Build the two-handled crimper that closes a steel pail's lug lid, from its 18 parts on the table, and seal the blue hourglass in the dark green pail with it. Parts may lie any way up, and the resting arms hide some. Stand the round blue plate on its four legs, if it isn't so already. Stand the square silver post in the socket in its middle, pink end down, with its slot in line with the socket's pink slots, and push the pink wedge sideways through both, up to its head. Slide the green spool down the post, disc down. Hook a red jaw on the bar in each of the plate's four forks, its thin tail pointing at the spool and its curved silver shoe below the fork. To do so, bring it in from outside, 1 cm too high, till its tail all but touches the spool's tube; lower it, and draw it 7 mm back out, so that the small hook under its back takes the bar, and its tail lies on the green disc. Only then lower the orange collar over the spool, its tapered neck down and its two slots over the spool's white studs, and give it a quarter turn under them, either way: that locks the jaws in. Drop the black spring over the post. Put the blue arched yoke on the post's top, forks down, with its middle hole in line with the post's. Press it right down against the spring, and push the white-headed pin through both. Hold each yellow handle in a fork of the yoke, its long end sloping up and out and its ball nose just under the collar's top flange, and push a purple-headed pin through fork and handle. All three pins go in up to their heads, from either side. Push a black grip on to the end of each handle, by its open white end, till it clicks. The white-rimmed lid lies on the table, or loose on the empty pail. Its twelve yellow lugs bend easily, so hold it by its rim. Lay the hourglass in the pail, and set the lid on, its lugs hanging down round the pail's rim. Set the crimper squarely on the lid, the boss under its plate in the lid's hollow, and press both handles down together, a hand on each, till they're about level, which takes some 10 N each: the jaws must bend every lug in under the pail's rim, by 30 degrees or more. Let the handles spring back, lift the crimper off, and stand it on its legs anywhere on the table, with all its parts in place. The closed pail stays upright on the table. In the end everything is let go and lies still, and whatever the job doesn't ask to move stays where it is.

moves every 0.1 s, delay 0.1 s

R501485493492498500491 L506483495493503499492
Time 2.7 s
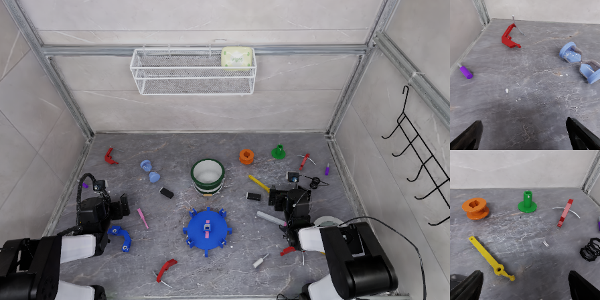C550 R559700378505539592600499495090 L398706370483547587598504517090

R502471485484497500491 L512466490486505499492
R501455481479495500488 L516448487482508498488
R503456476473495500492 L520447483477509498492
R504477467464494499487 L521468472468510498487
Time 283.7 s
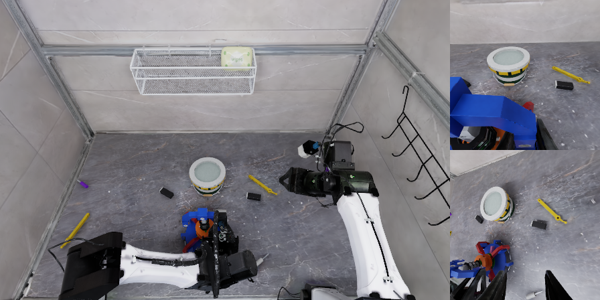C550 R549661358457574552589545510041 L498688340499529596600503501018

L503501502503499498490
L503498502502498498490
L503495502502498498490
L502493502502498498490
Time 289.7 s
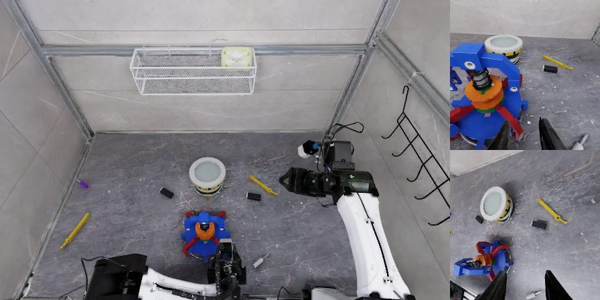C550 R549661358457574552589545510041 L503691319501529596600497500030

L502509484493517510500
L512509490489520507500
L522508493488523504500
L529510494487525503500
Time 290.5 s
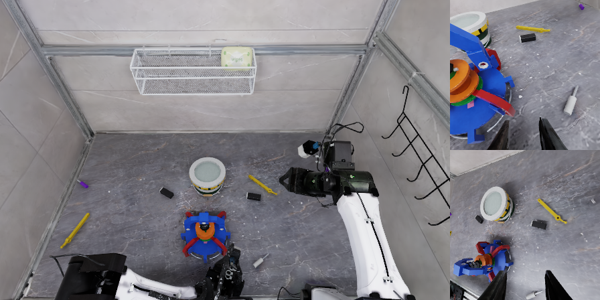C550 R549661358457574552589545510041 L507702315526549584593511465030

L530509492487528501500
L530508490487528500500
L529506489488527500500
L526504489490525499500
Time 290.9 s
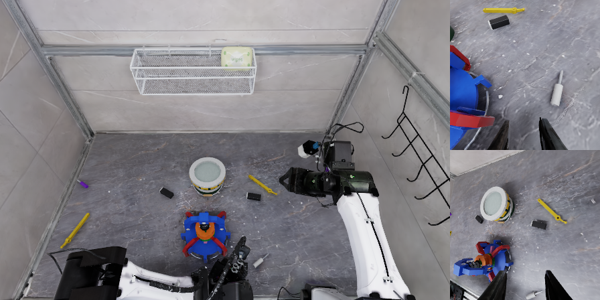C550 R549661358457574552589545510041 L513708315539561569583510445030

L523503489491523499500
L517501490494517498500
L514501490495515499500
L514502491495514499500
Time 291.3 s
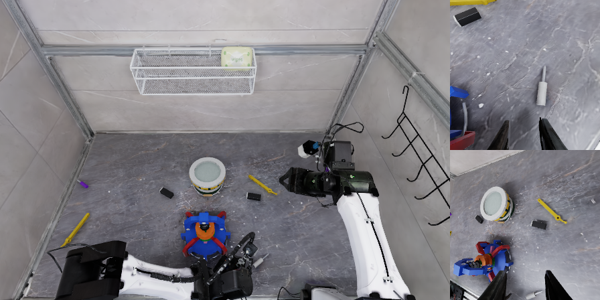C550 R549661358457574552589545510041 L518710315548567556573506431030

L514503492495513499500
L514503494495513498500
L516503493495513498500
L516500494496511497500
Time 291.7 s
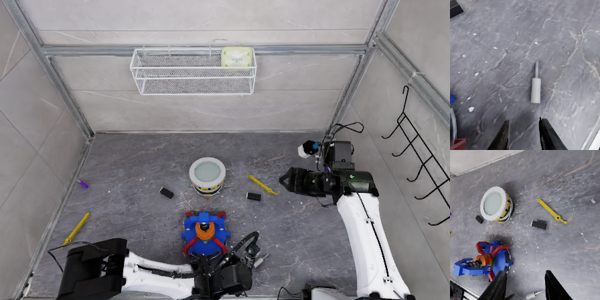C550 R549661358457574552589545510041 L519712314550571549567504426030

L515497494498509497500
L513494494499507496500
L512492495500505495500
L511492496500504495500
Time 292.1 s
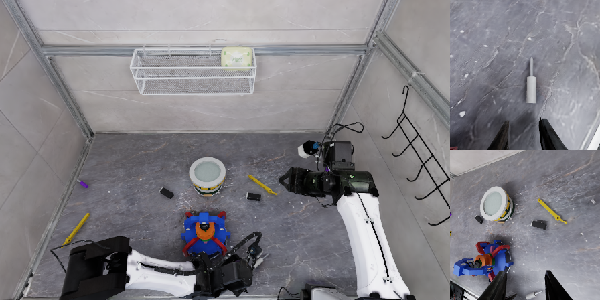C550 R549661358457574552589545510041 L520714313552573544562502422030

L511492497500504495500
L509493497500503496500
L507495498500502497500
L504496499
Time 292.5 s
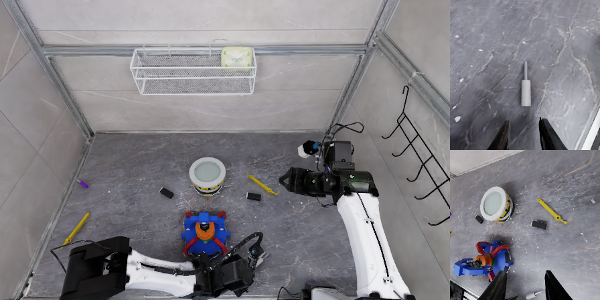C550 R549661358457574552589545510041 L522713313555572542560501420030

L503497499
L501499499
hold
hold
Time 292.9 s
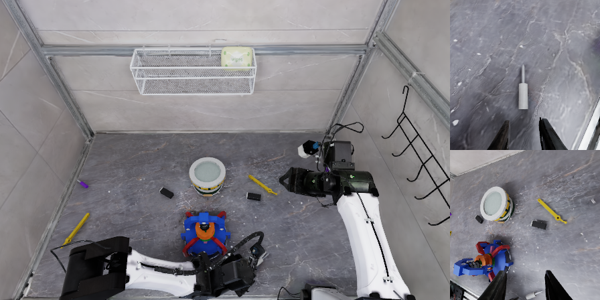C550 R549661358457574552589545510041 L523712313557571542560500420030

hold
L504506504
L507511507
L510515509
L508515510
L506510509
L506507507
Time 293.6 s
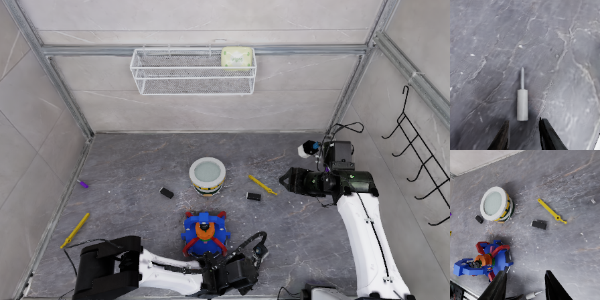C550 R549661358457574552589545510041 L525717314556572542560500420030

L506506506
L505507506
L504509507
L504509507
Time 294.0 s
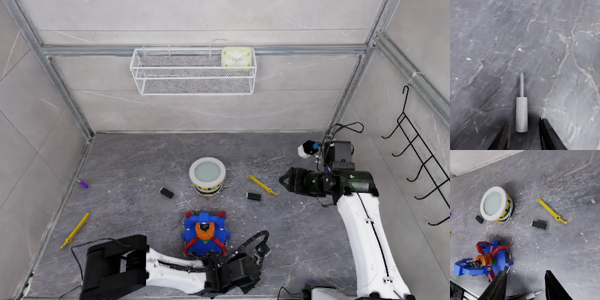C550 R549661358457574552589545510041 L527718316557571542560500420030

L503507506
L501504504
L500502503
L499502502
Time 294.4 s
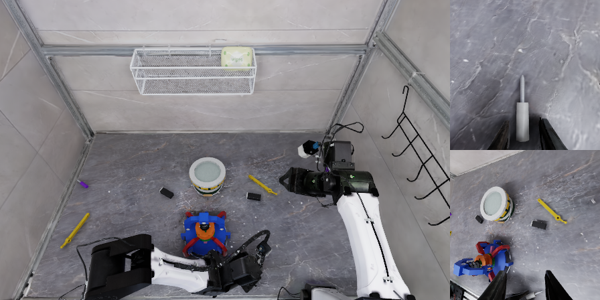C550 R549661358457574552589545510041 L528719317557571542560500420030

L499502503
L499502503
L499502502
L499503501
L499502500
hold
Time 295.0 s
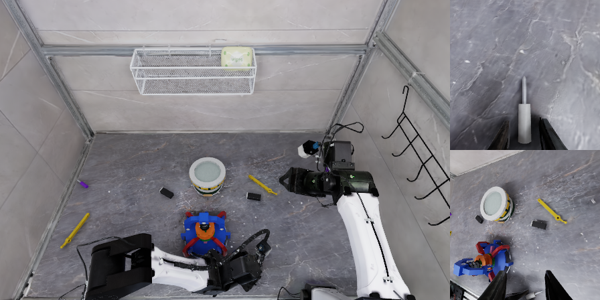C550 R549661358457574552589545510041 L528719317557571542560500420030

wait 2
L499501500500499500495
L499501500500499500495
L499501500500499500495
L499501500500499500495
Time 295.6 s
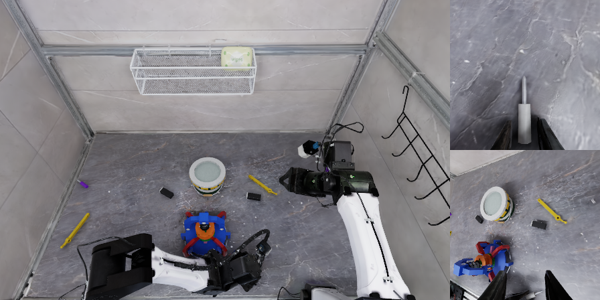C550 R549661358457574552589545510041 L528720317557571542560500420025

L499501500500499500495
L499501500500500500495
L499501500500500500495
L499501500500500500495
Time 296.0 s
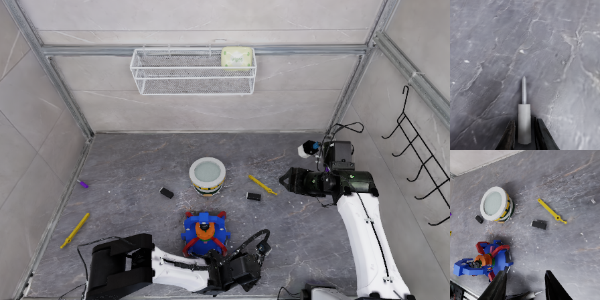C550 R549661358457574552589545510041 L529720317557571542560500420018

L499501500500500501495
L499502500500500501495
L499502500500500501495
L499501500500500501495
